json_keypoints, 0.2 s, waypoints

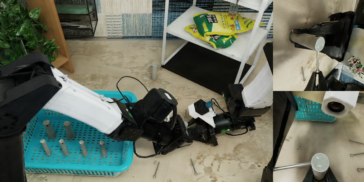R 246 -124 22, -4 94 -35, 100 5 1, 19. L 186 -123 65, 19 -73 -65, 9 -65 76, 7. Camera -244 0 713, 69 2 -72, 2 -100 -2
{"right": {"points": [250.6, -236.6, 63.6, 226.2, -125.1, 21.6, 265.3, -123.3, 22.0]}, "left": {"points": [163.4, -35.4, 143.4, 187.5, -132.2, 75.2, 185.1, -114.7, 54.9]}}

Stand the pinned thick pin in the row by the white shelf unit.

{"right": {"points": [249.1, -237.8, 64.3, 234.7, -126.4, 20.9, 254.7, -125.6, 21.0]}, "left": {"points": [169.7, -32.8, 142.7, 191.2, -127.7, 71.7, 189.5, -114.7, 56.6]}}
